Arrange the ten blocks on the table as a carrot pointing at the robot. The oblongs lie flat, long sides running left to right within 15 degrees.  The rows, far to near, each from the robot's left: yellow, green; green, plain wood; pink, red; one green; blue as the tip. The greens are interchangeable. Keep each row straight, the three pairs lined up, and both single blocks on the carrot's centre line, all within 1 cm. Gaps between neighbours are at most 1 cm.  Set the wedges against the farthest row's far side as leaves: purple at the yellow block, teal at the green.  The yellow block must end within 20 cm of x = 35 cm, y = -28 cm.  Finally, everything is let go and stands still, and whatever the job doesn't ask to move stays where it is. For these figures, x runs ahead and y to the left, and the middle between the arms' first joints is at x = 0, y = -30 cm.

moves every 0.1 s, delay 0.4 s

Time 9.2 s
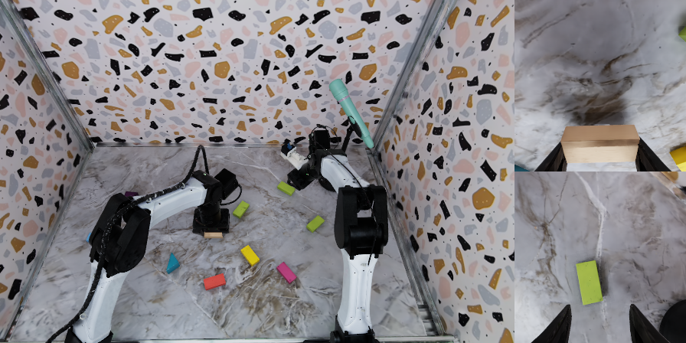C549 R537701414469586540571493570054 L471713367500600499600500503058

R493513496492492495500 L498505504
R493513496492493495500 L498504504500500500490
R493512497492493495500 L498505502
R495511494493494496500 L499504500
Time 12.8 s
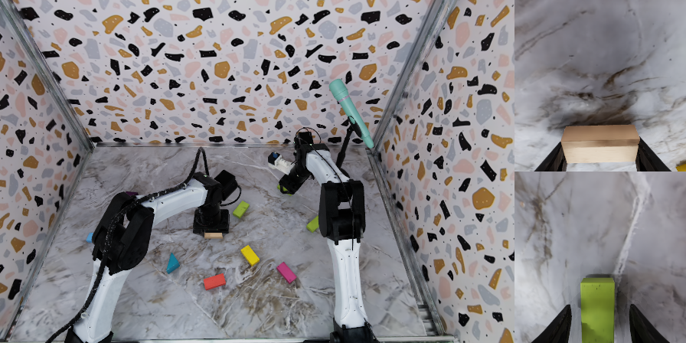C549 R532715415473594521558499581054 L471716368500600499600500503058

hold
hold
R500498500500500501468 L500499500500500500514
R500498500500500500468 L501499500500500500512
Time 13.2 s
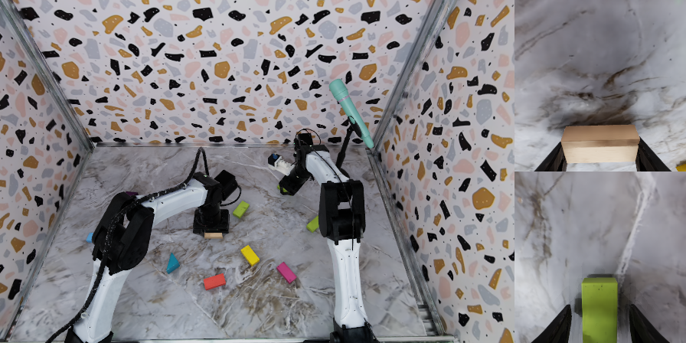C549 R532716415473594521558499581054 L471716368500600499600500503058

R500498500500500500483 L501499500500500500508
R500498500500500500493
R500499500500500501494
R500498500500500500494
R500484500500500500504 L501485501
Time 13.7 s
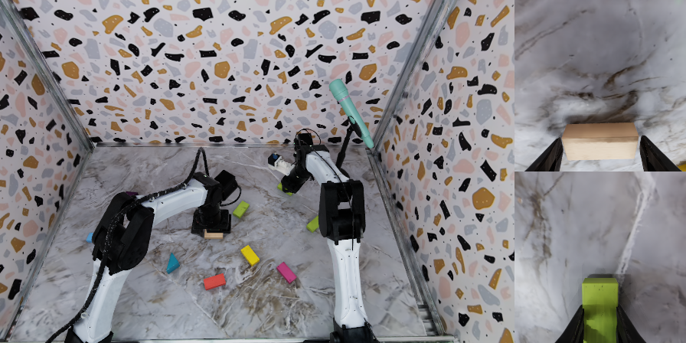C549 R532716415473594521558499581029 L470716368500600499600500503069

R500471500500500500490 L501471501
R492459497501498501504 L500454497
R485451494502497501500 L499442492
R474458485501494501500 L496444480
R465461479502492501500 L495452470
R467463482503492501500 L495467468
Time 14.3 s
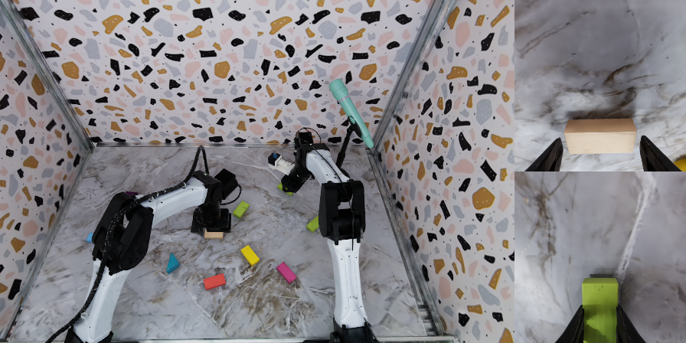C549 R532714414473594520558500581029 L471714369500600498600500503069

R466470480503492501500 L494483462497499502507
R467479479503493501500 L492495459496498503507
R467486477502493501500 L491499458497498503505
R464486478503492501500 L494497459499497501500
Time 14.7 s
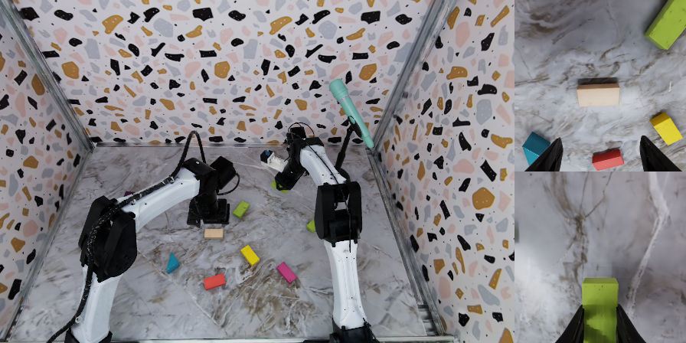C549 R523706410472594517551500586029 L471696364503600502600497501069

R462483482505492502500 L496496460
R463481484505492502500 L497496461501497499500
R463480484505492502500 L498497462501497499507
R463480484505492502500 L498499462501497499507
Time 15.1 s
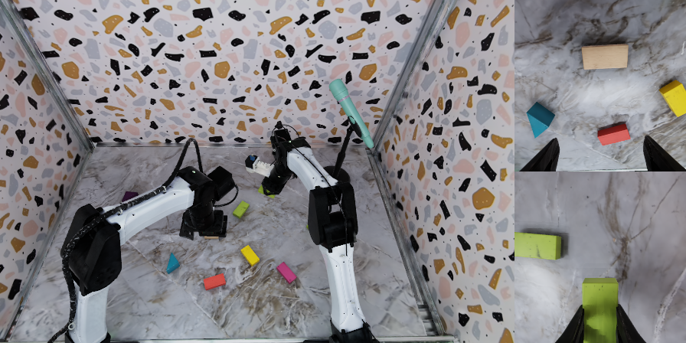C549 R512705401471595512543502590029 L468695351499600497600501500076

R463482482505492502500 L497500462501496500500
R463482481504493502500 L497499460501496500500
R463482481504493502490 L497499460501496500500
R464482483504493502504 L496500461500496500500
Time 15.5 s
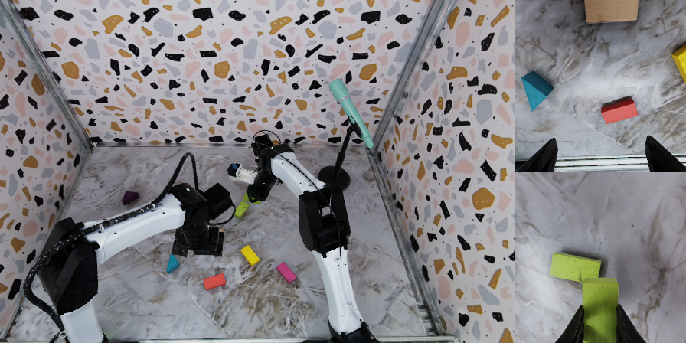C549 R501705395470595509535502594029 L467694339499600498600501500080

R464482483505493502500 L495503463500495500500
R463482484505493502500 L495506464500495500500
R462482485505493503500 L495508464500495500500
R461482486505492503490 L497511472500495500500
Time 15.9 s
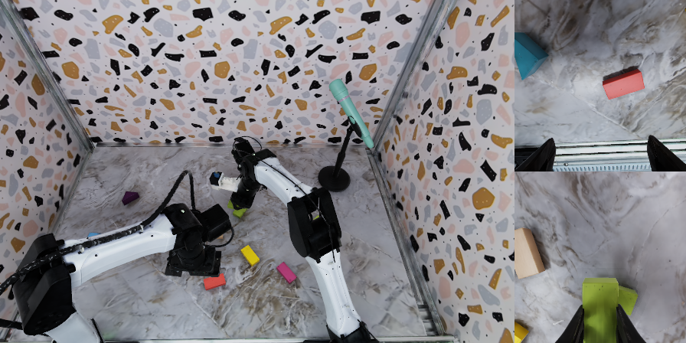C549 R488705387469595506525502597029 L466693326499600498600501499082

R461485485503492502490 L498513481500495500500
R463491484502493501504 L499515487500495500500
R464501482500493500500 L500511492500496499500
R466510479499493499500 L501505496501497499500
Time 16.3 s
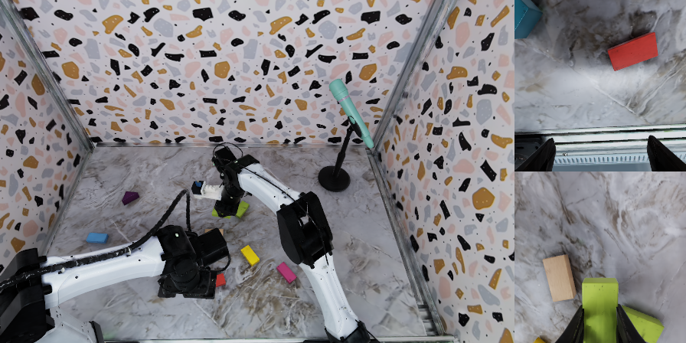C549 R476703380467594504516501599029 L464695313499600498600501499082

R469511481499493498490 L502501499501497499500
R475516486500495499490
R480519490500496499504
R489516496
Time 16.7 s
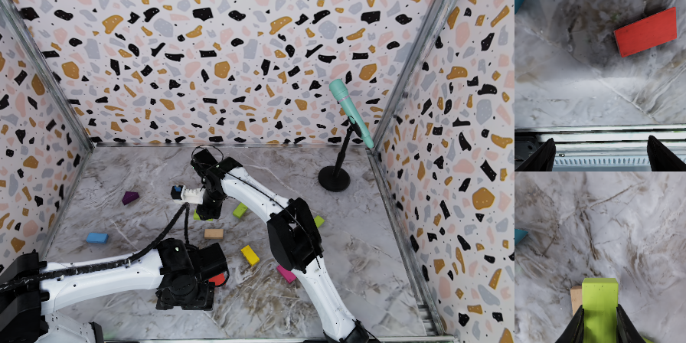C549 R463700374464593504506498600029 L463699309498600498600502501082

R494520502
R496520505502500501490
R497518506
R499518505501501500504
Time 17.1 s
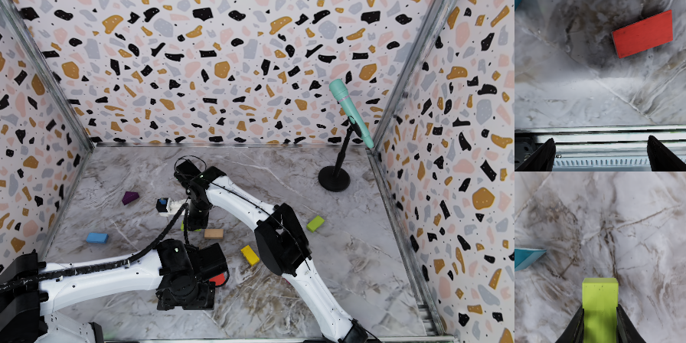C549 R454706367466594499499500600029 L464699309499600498600501503082

R498514506
R499515505
R501517503501501500490
R504515503
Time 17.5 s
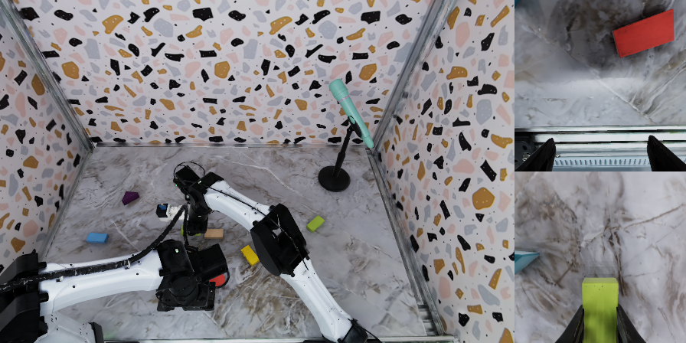C549 R454710367466594499498500600029 L463699309499600498600501504082

R506512504501500500504
R507506506
R504501506
R502497506502500501490
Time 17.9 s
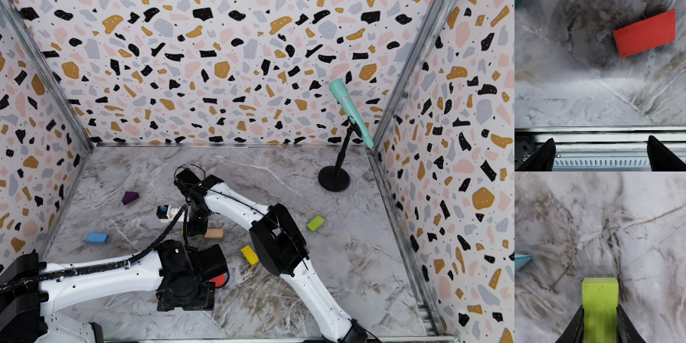C549 R454713367465594500499500600029 L463699309499600498600501504082

R503497505
R503497505502500501504
R503497505
R503497505
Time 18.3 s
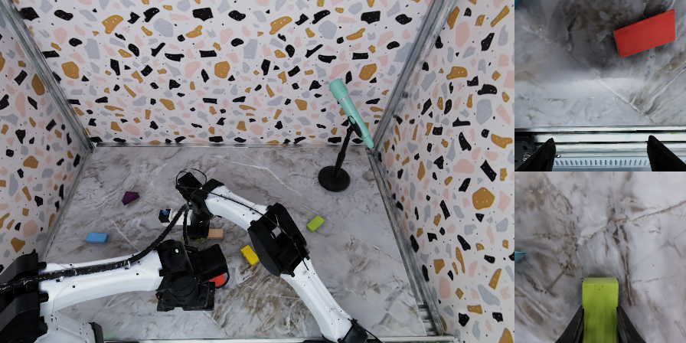C549 R455716367466594499499500600029 L463699309499600499600501504082

R503497505
R503498504501500500490
R503498503
R502498501501500500504
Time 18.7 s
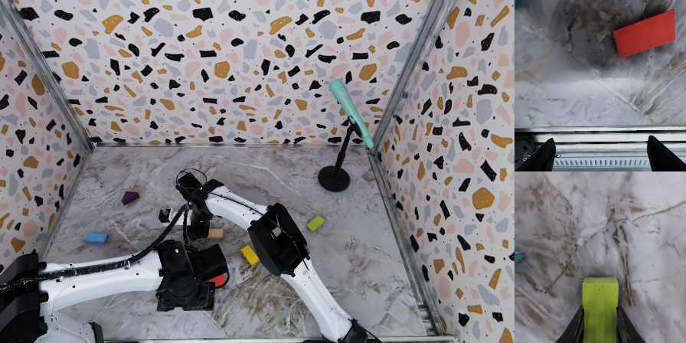C549 R455716367466594500499500600029 L463699309499600499600501504082

R501498500
R500498500500500500490
R500498500
R500498500500500499504
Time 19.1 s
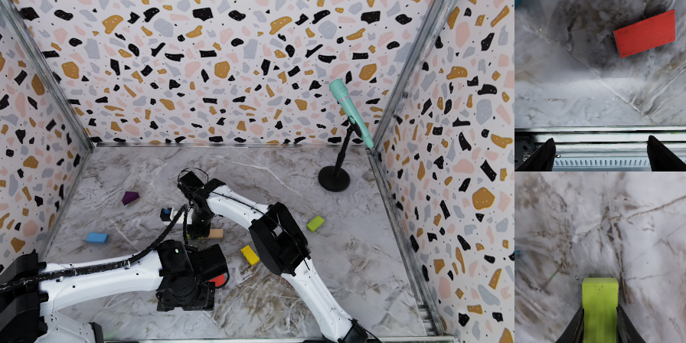C549 R455716368465594500499499600029 L463699309499600499600501504082

R500498499
R500498500500500500490
R499498500
R499498500500500500504
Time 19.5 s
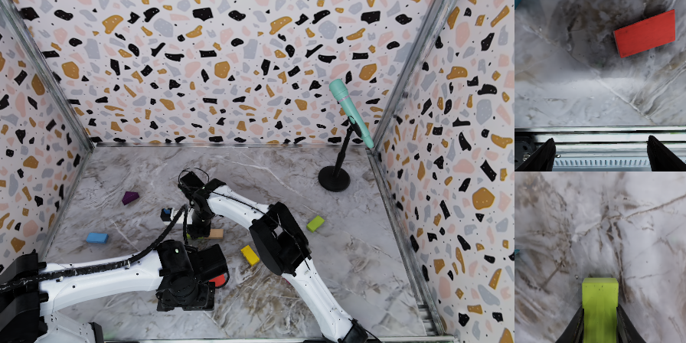C549 R456716368465594501499499600029 L463699309499600499600501504082

R498498500
R498498500500500501490
R496498501
R496499501500500502504
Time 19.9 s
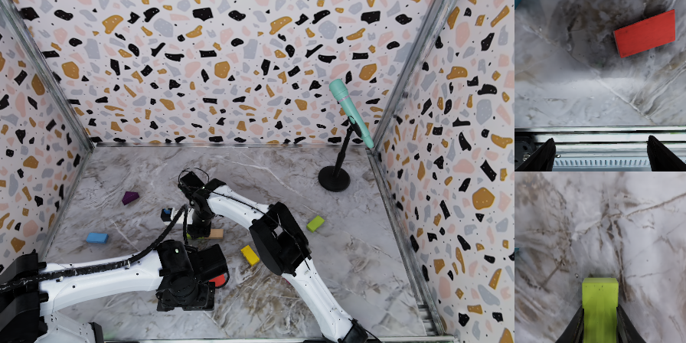C549 R456716368466594500499499600029 L463699309499600499600501504082

R496499501
R496498501501500502490
R497499501
R497499500500500501504
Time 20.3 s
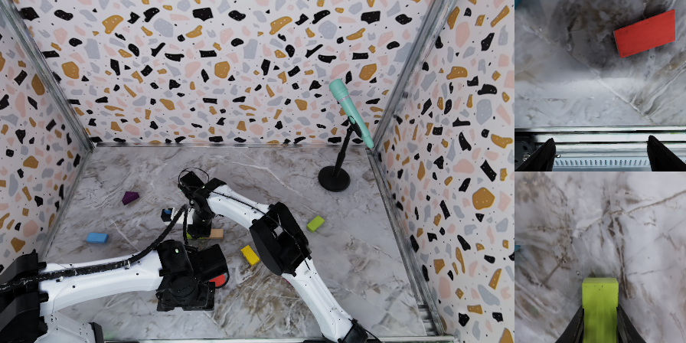C549 R456716368467594500499499600029 L463699309499600499600501504082

R498499499
R499500499499500500490
hold
R500500499499500500504
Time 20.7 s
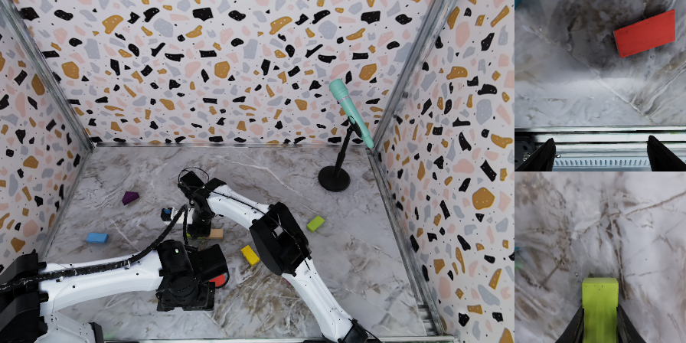C549 R456716368466594501499498600029 L463699309499600499600501504082

R500502498
R501502498499499500490
R501502498
R501502498499500499504
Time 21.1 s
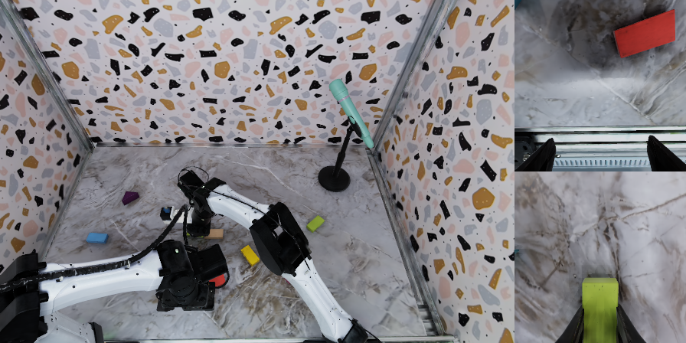C549 R455715369465594502499498600029 L463699309499600499600501504082

R501502498
R501502499500500499490
R501502500
R501502500
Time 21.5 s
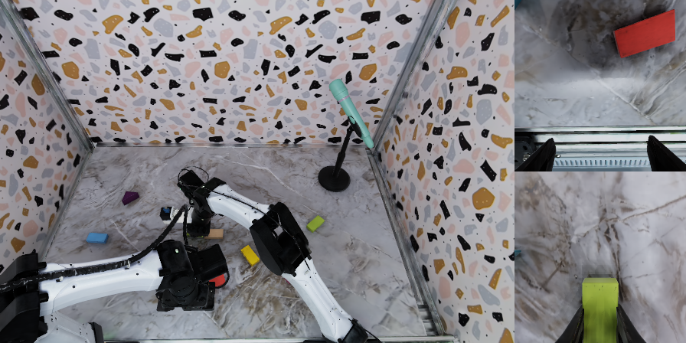C549 R455715368465594501499498600029 L463699309499600499600501504082

R500502500500500500514
R500502501500500500512
R501502500500500500509
hold
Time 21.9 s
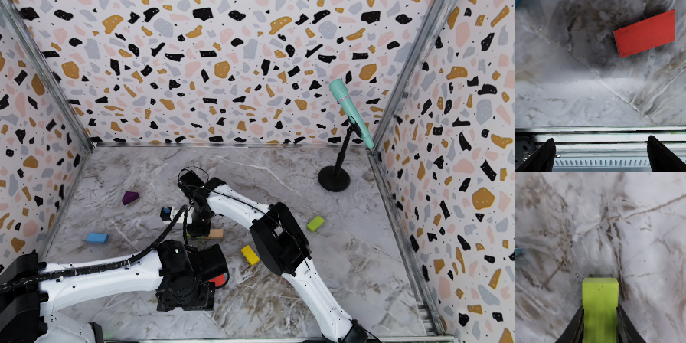C549 R456715368465594501499499600029 L463699309499600499600501504082

R500502500
hold
R501488500
R501474499
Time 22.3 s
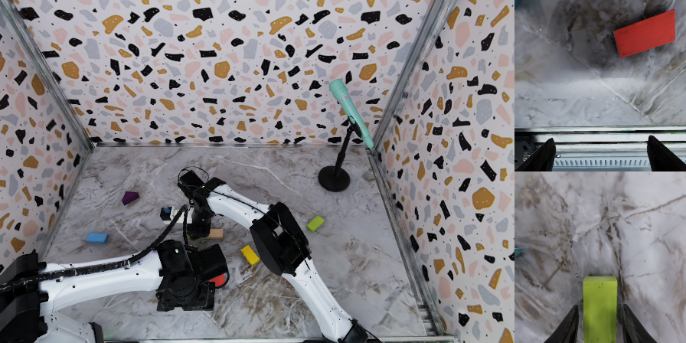C549 R456715368465594501499499600040 L463699309499600499600501504082

R504460498500500502500
R507449497501500504500
R511446494500500505500
R520446490500500510500
R528452485500500513500
R528465485500500513500
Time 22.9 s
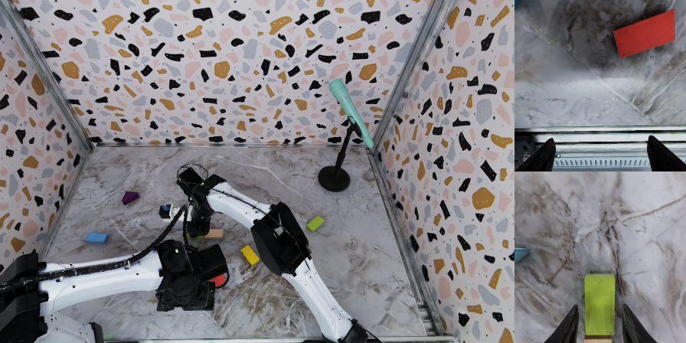C549 R456711368465594500499499600040 L463699309499600499600501504082

R525473488502499516506
R523480487503499518506
R526486484502498518500
R526483485503499517505
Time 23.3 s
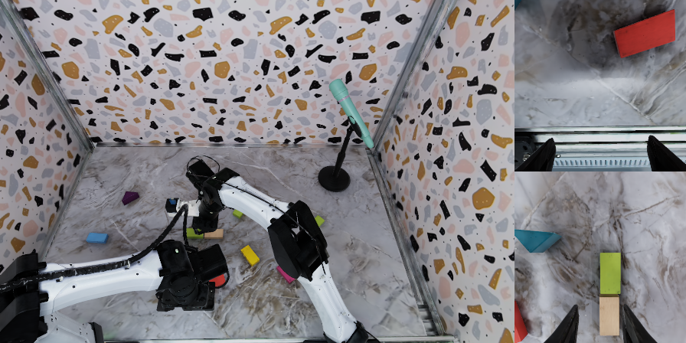C549 R463699364460591499500501600040 L463699309499600499600501504082

R524480486505498518500
R526482483505498517500
R515484489505498513500
R516485488504498511500
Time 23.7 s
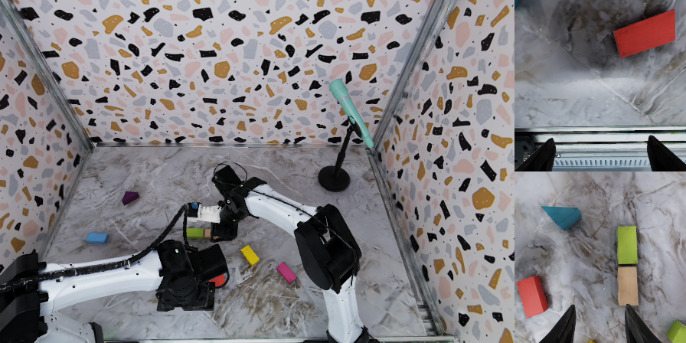C549 R475698357450586498502504600047 L463699309499600499600501504082

R518487485504497510500
R529490476503497508500
R521489483503498507500
R520488483503498505500
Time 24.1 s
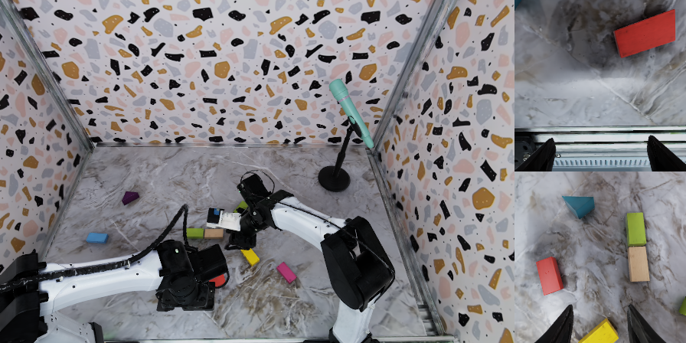C549 R485696352440580500503503600050 L463699309499600498600501504082

R521491479502498504500
R530495471501498502500
R522495478
R521495475500498499500
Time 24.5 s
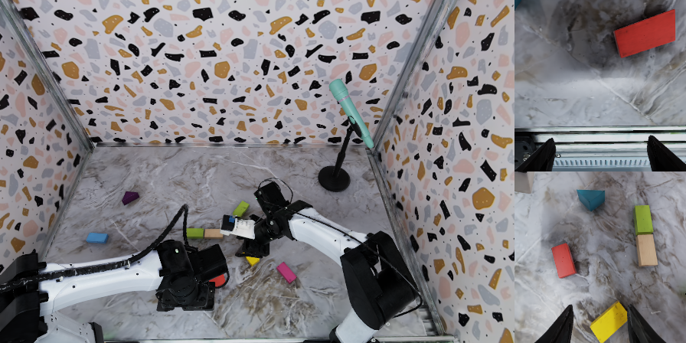C549 R493694346436577500502501600050 L463699309499600498600501504082

R523498471499497497500
R531500463498498495500
R533500459499498492500
R532501458499499489500
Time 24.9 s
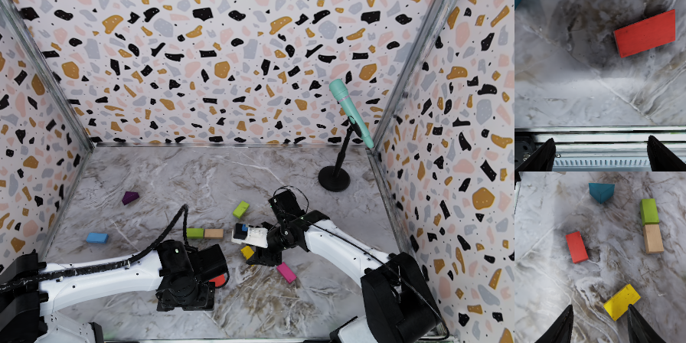C549 R500693340435576502502499600050 L463699309499600498600501504082

R532504457499499487500
R532510456498499483500 L508500509500506500500
R531514454497499481500 L515500518500512500500
R529516457497500480500 L521499524500515499500
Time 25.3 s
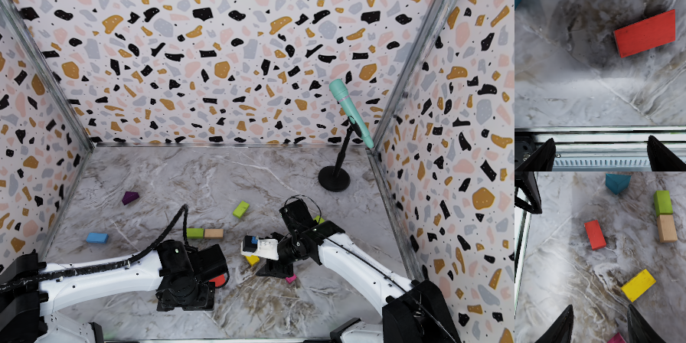C549 R509691329438578502501498600050 L463699309499600498600501504082

R527522466497502482500 L528500532501519499500
R525527475497504484500 L531501536501522499500
R521524485497505487500 L525501529501518499500
R515516492499504491500 L525503530501519499500
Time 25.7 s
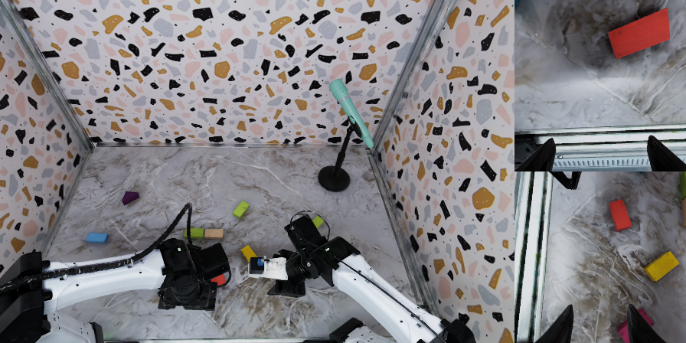C549 R515692318446584501497497600050 L465699311498600498600502498082

R509506498500503495500 L525504532501521500500
R506503499500502497500 L523504530501518500500
R505503498500502497500 L525505532501519500500
R505503498500502497500 L524506532500521500500
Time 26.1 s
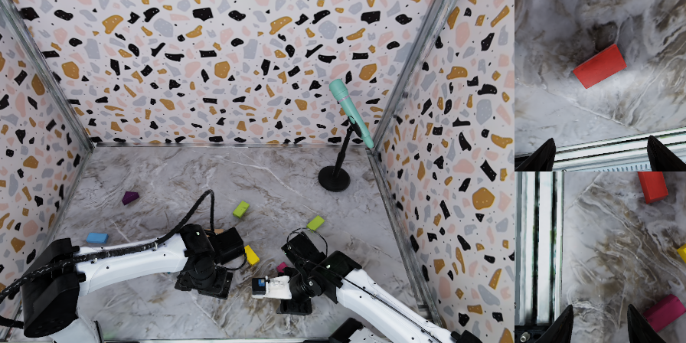C549 R520698310458591499496500600050 L473699319499600499598501480082

R505503498500502497500 L522505529500518500500
R504502498 L523508531501519500500
R503502498 L523510531500521500500
R502501499 L521509528500518500500
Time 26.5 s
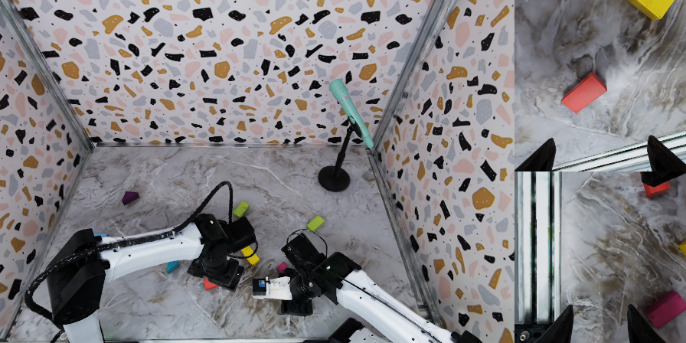C549 R521698310459591500497499600050 L480700326499600499593501463082

L523511531500519500500
L523513531500521501500
L521511528500517500500
L521514528500518500500
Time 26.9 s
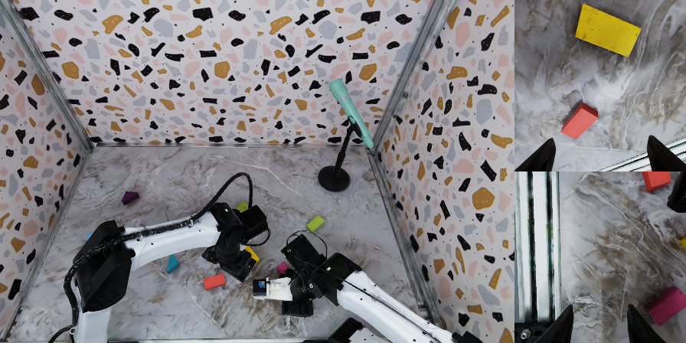C549 R522699310461592500499499600050 L488701335500600500584500446082

L517515526499518501500
L520515528499517501500
L513521520499512501500
L504524511499508501500
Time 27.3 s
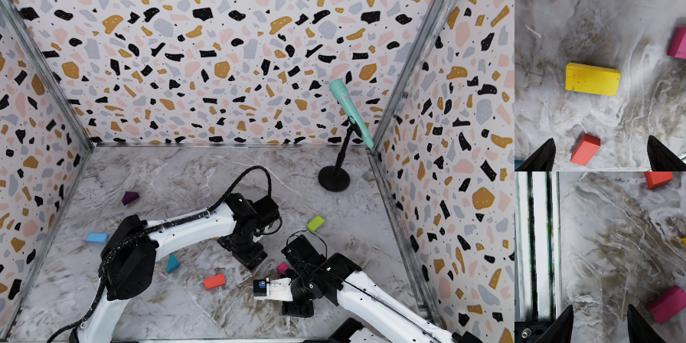C549 R522699310461592500499499600050 L496703343501600501574500432082

L498524505498504501500
L499522505
L501520507
L503521508
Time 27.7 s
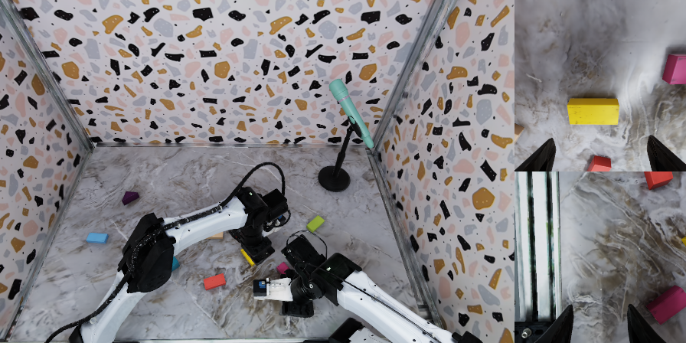C549 R522699310461592500499499600050 L501706349500600501563500422082

L502523507
L502524507
L502523507
L502522507
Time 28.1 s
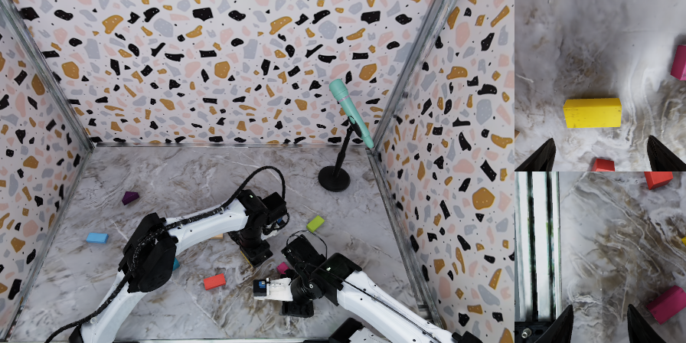C549 R522699310461592500499499600050 L500709348499600500561500421082

L502522507
L501520507
L501518506
L500517506
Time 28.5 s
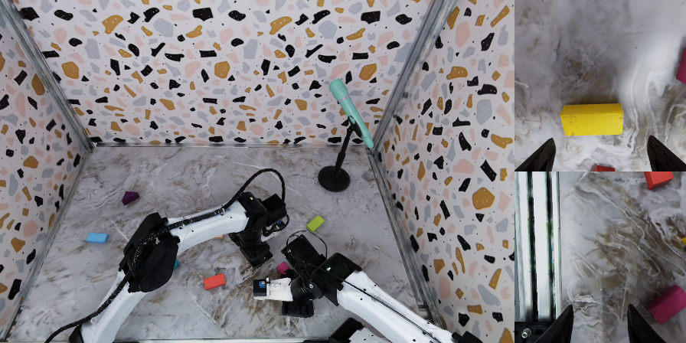C549 R522699310461592500499499600050 L500711348499600500561500421082

L500516506
L500516506
L500515506
L500513505
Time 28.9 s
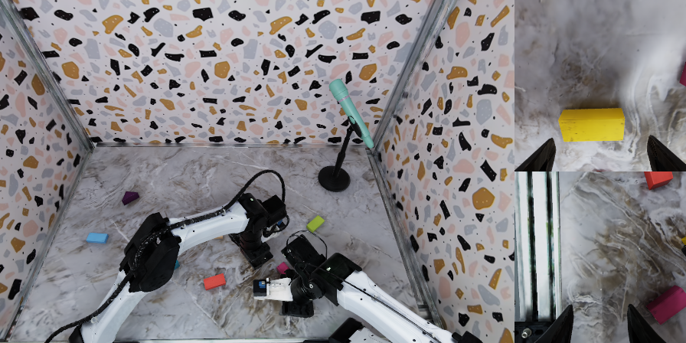C549 R522699310461592500499499600050 L501712348499600500561500421082

L501509503
L502503501
L502500499
L501499499
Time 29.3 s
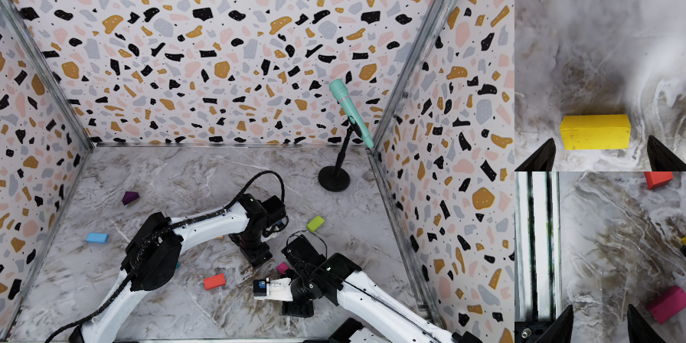C549 R522699310461592500499499600050 L500715350499600500561500421082

L501499498
L501499498
L500499498
hold
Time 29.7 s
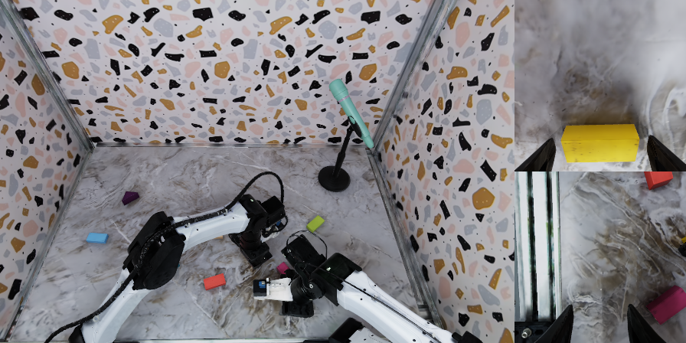C549 R522699310461592500499499600050 L500716350499600500561500421082

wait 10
L501498501501500500469
L501498501501500500469
L501498501501500500483
L500498501501500500493
L500498502501500500493
L501498501501500500493
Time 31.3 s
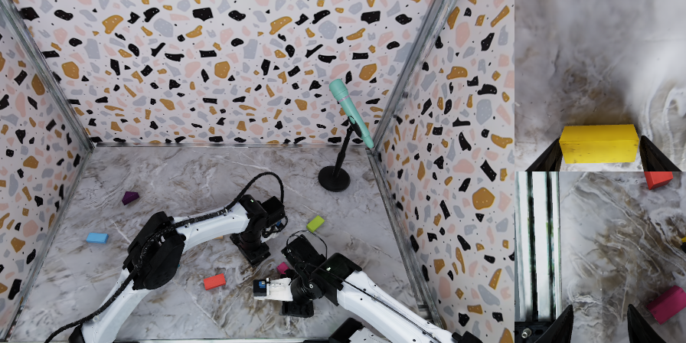C549 R522699310461592500499499600050 L500717350499600499561500421064

L501484501
L501470501
L495461506500496499490
L488457510501492499490
L475464513500486500504
L464468520500479500500
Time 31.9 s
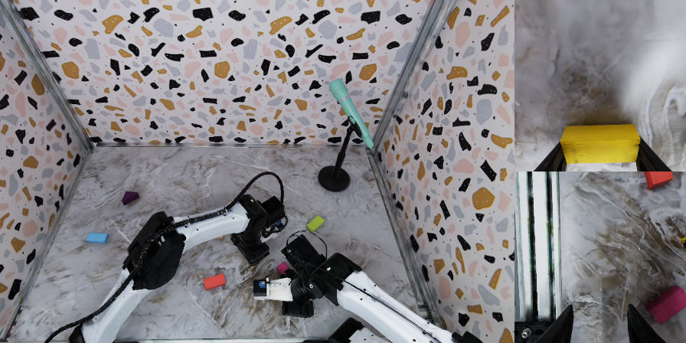C549 R522699310461592500499499600050 L500716350499600499561500421059

L471475518501482499490
L469483518500481499490
L467491516500480500504
L474494511499483500500
